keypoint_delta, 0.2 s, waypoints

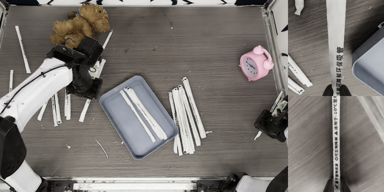R 435 829 167, 14 97 19, 82 0 -58, 7. L -185 757 262, -1 100 -2, 96 1 -27, 7. Camera 843, 0 95 32, 100 0 0

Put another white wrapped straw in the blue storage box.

R499497498504500500496500505 L549454468499501509506501493
